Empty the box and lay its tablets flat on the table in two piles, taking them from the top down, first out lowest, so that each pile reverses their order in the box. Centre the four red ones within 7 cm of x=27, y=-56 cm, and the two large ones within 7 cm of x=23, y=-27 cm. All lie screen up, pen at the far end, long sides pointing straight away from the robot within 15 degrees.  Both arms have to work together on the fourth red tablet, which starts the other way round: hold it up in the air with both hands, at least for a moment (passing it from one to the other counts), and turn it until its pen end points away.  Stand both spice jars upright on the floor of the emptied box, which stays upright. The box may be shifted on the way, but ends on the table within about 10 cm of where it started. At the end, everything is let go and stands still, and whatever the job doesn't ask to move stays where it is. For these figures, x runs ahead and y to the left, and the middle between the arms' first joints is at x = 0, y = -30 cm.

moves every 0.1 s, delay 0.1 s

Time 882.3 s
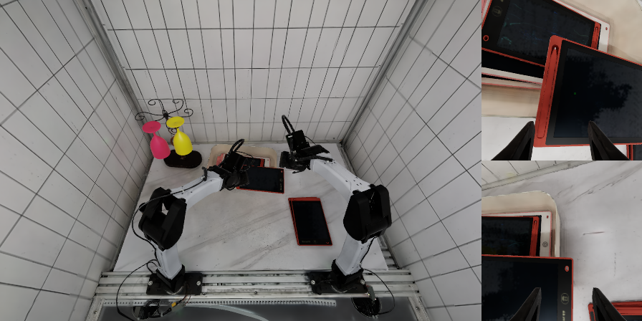C551 R555677393492585552598515489050 L502692379525582551594467507052

R522478523498498489500 L520475491515479473500
R517484513498498491500 L519475492515479473500
R512494503497498494500 L519476493515479473500
R508504494496498495500 L517478493515478472500
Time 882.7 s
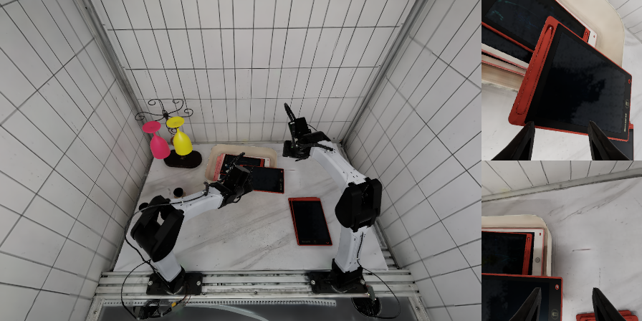C551 R560670402499585553599507489050 L508692372531571564582446520052

R506505495497498497500 L516479493515478472500
R504503498498498498500 L515480493515478472500
R504502499 L515479494515478471500
R503502499 L514483495515478471500
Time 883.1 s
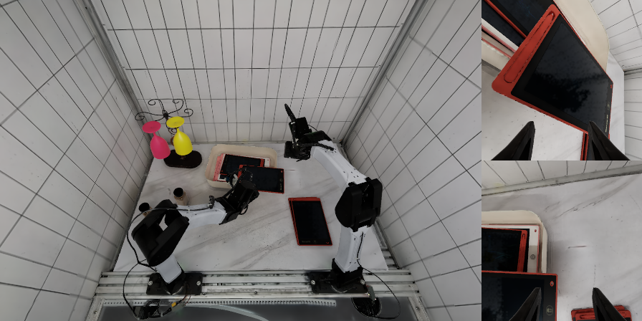C551 R561671400500586551599506490050 L513693368532559574568431525052

R503502500 L512491495513478472500
R503501500 L510499495512478473500
R503501500 L508500495512478473500
R502501500 L507500496512478472495
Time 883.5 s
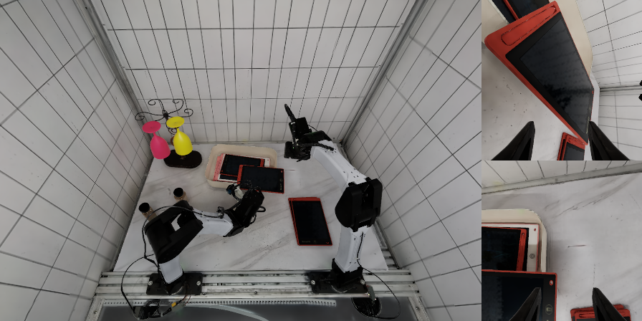C551 R561671400501586550599505490050 L519695365528541587544414527052

R502501500 L505501497512478472495
R502501500 L502503499512478472500
R503501501 L500504501512478472500
R503501501 L500497510512484477500
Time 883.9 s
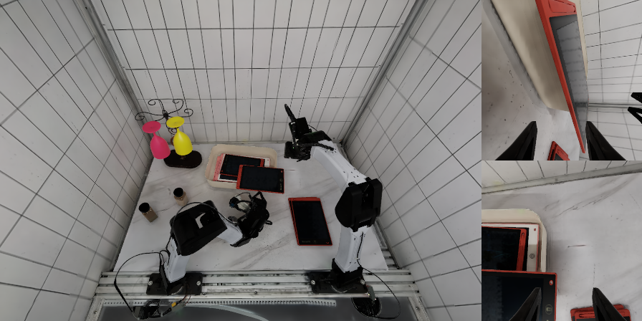C551 R561671400501586550599505490050 L521701363519530593524406525047

R502501500 L502489517512490481500
L503484523512494486500
L503485526512497490500
L503490527512498494500
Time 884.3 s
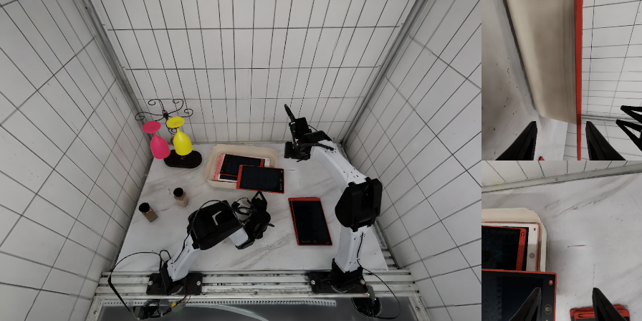C551 R561671400501586550599505490050 L522703368513519597508402518047

L504492526511500496500
L506492517508502497492
L507490508506503498492
L507489501504503498495
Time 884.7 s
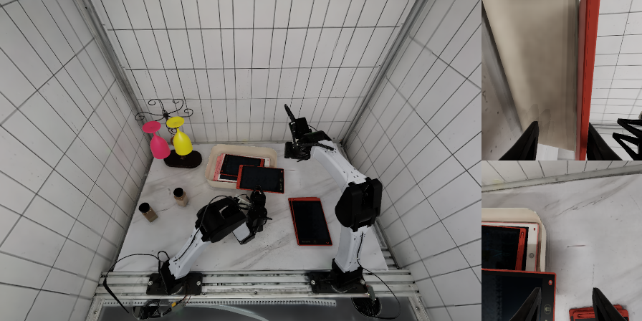C551 R561671400501586550600504491050 L521703376510510599504401510041

L507492499502503499500
L506496499501503500500
L506497499501503500500
L506497499501503500462
